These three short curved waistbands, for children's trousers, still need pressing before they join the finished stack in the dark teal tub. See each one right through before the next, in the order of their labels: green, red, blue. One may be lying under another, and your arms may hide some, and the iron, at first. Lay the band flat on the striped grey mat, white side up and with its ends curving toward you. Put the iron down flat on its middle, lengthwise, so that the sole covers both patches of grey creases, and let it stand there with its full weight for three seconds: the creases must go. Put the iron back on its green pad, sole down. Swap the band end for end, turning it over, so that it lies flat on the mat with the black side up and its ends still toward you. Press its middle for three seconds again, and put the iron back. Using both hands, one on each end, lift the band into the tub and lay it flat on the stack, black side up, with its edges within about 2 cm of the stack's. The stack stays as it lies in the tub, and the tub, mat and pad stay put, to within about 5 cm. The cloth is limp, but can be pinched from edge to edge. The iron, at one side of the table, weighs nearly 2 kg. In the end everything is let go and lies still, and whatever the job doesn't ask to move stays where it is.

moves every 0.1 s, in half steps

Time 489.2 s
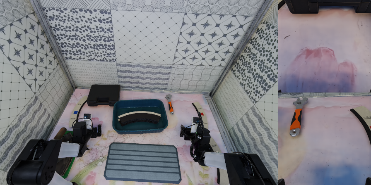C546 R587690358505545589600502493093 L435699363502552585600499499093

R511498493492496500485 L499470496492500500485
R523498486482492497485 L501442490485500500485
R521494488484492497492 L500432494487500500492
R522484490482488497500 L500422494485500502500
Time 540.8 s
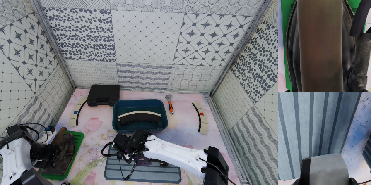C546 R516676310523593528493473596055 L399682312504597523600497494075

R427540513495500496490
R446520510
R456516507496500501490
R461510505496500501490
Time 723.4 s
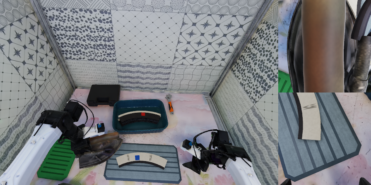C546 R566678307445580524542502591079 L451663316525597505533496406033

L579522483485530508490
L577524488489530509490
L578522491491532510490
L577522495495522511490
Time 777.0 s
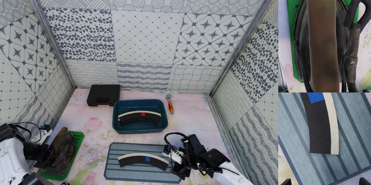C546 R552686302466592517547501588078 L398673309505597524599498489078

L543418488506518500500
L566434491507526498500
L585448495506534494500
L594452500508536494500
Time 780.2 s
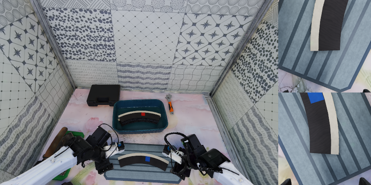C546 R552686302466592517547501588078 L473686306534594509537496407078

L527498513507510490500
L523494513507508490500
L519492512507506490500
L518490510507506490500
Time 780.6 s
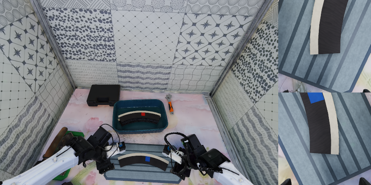C546 R552686302466592517547501588078 L474687306534593509535497406078

L518490508507506490500
L518490508505504491500
L517490507505504491500
L511492504504502493500
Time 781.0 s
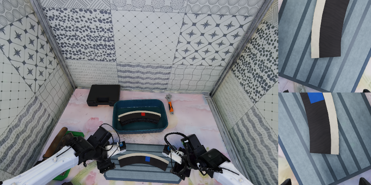C546 R552686302466592517547501588078 L475686307537592511534497406078

L508494502504502495500
L504496501
hold
hold
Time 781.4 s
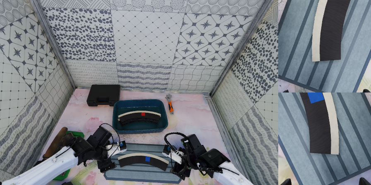C546 R552686302466592517547501588078 L476686308539591512533498406078

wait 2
R490512505 L510514501
R480526510 L524528505
R467542519 L536546511
R459550529 L545558518499498502500
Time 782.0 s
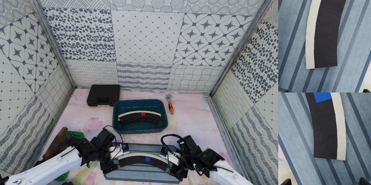C546 R549691301466593513544504590078 L480690307539592509530497405078

R469532532506506502500 L533540521
R470528537508508500500 L531536527504492499500
R473524540510508501500 L529532528506492500500
R473532533508506500500 L526540523504492501500
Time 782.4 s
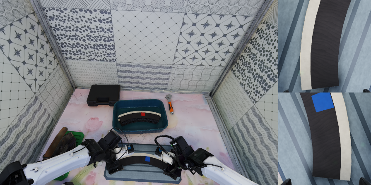C546 R544696303466593512544504590078 L485697308539592508529496404078

R483522528506506500500 L517530520503492503500
R490518526508506500500 L509526519504492501500
R493516523508506500500 L503524518504492501500
R497520518506506500500 L500530513503494503500
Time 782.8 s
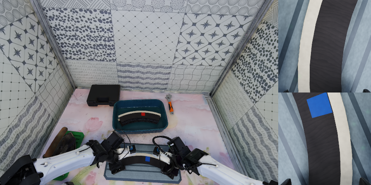C546 R542700304465593513544504589078 L487700309540591509529497404078

R497522516504506499500 L497530510501494503500
R497518516506506500500 L498526512503494503500
R497518516506506500500 L498524512501494503500
R497516516506504500500 L498524512501494503500
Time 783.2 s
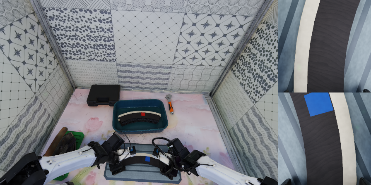C546 R542703305465593514545504589078 L487704309540591509529497404078

R499514516504504499500 L496522511501494504500
R500512513503504497500 L497516510501494504500
R503512509501504496500 L496514507501494504500
R506512506501504496500 L492514506500494506500
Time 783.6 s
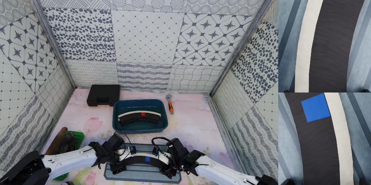C546 R541703306464592516545503589078 L488704310541591510529497404078

R507512504501504496500 L490514505498494506500
R507512504499504496500 L491514503498494506500
R508512502499504496500 L491514503498494506500
R508510502499504496500 L490512499498496506500
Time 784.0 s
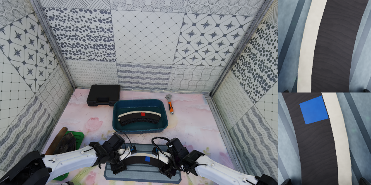C546 R541703307463592517545502589078 L489704311542590511530498405078

R509510499497504495500 L489512496498496508500
R509510499497504495500 L489512496496496507500
R509510499497504495500 L489512495496498507500
R509510497497504495500 L489512495496498507500
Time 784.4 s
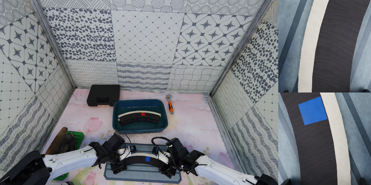C546 R541703307463591517545502589078 L489704311542590512531498405078

R509510497497504495500 L489512495496498507500
R509510497497504495500 L489512495496498507500
R508506496497502495492 L489508495496498507492
R508502494497502495492 L489504495496498507492
R508502494495502494484 L489504495496498507484
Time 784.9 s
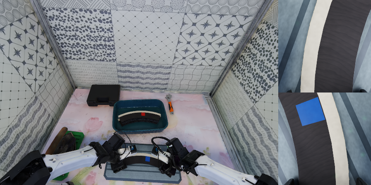C546 R541703307464592518546501589069 L489705311541590513532499405068

R509502492495502496484 L490504493496500505484
R507502492497500497484 L490502493496500505484
R507502492497500497484 L490504493496500505484
R506478494497500495484 L490480491494500505484
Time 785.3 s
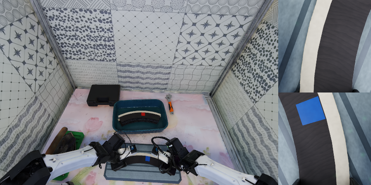C546 R541703307464592518547501588055 L488705312541590513532499405055

R506452494497500495484 L492454491494500505484
R501416496499500497492 L494420492496500505492
R500390500501500498492 L497390495499500502492
R500412500503500499492 L495412496501502503492
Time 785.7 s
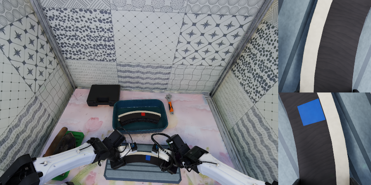C546 R541694307466593516547502588055 L489695311539591511532498405055

R503446499 L495446496
R503476497 L494476494
R503482499 L495482496
R501480503 L496482499
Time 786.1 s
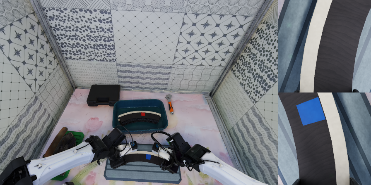C546 R541691306466593515547503588055 L489692311538592510532498405055

R501480503 L498482499
R499480504 L498482499
R499486504 L498486499
R499492504 L498492499
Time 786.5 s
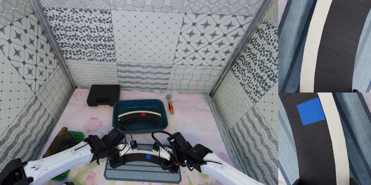C546 R541689306465593516547503588055 L489690310539591511532498405055

R499498504
R501498504
hold
R501500504
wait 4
R498472520 L499476516
R494444538 L499450531
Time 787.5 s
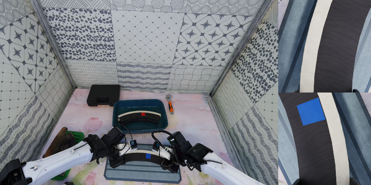C546 R540686307465592516547502588055 L488688311539592511532498405055

R494436559 L498440552
R496446566 L499450558
R497470570496496501490 L499474563494500500490
R496484574494494500490 L499488563492498500490
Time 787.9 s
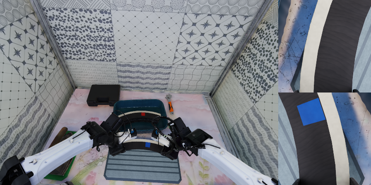C546 R540677319467593518546500589055 L487678323538592514533501406055

R494496580495494503490 L500498567492496498490
R493502582495494503490 L501504570495496496490
R493504584497494503490 L503508572495496496490
R494502586499494504490 L501508576495496496490
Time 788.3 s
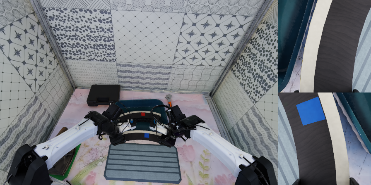C546 R539677333467593515543501590055 L486678334536592514536500407055

R493502588499494504490 L503508578495496496490
R493504588499494504490 L503506578495496494490
R493506588497494503490 L503508578495496494490
R492508586496494505490 L503508578495496494490
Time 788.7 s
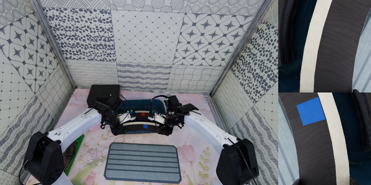C546 R538676347466593515540500592055 L485678348535592515539501408055

R494508586496494505490 L505508579496496492490
R495508584496494505490 L505510579496496492490
R493508584496494505490 L505510579496496492490
R493510584496494505490 L505512579495496494490
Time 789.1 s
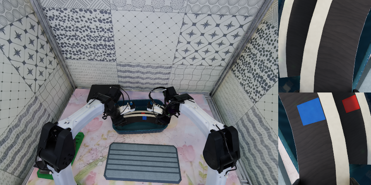C546 R537676360466593514538499593055 L485677359535592517541501409055

R493516582494494505490 L503518576494494494490
R494522580494494506490 L504524575494494492490
R495522549492494506490 L506524548494496492490
R497538535492496506490 L506538533494498492490
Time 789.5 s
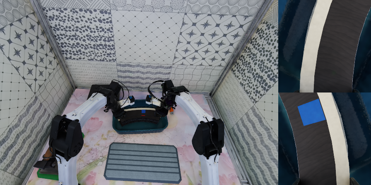C546 R536677375466593514534499594055 L484679372534592518544501410055

R499546525492498506490 L507548523494498492490
R499550531494498506490 L507554530495498494490
R500552527496498505490 L507556525496500492490
R502548520498500506490 L509550519498500493490
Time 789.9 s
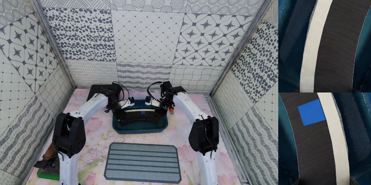C546 R536683377466593510533502594055 L483684373534593516545499411055

R502540515500500506490 L508542515500500494490
R502540513500500506490 L507542513500500494490
R501540511 L505544510498500493490
R501540511 L505544510498500493490
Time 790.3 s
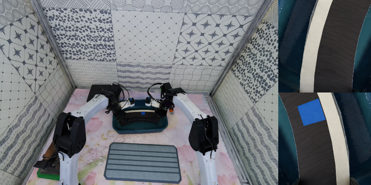C546 R536686377465593510533502594055 L484687374534592516545499411055

R501540511 L505544510498500493490
R501538511 L503544509498500493490
R503532511 L503538509498500493490
R501526511 L504532508498500493490
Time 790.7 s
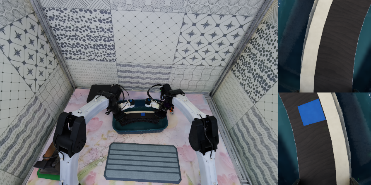C546 R536688377465593510533502594055 L483689374534592517545499411055

R501522509 L506528508498500493490
R502522507 L506528506497500495490
R502524507 L506528506497500495490
R502524507 L505528506497500495490
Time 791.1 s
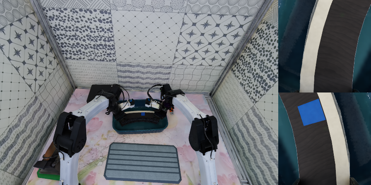C546 R536689378465593511533502594055 L484689374535592517545500411055

R503520505 L505526504495500494490
R499516504 L504516501
R497510501 L503508499
R498506499
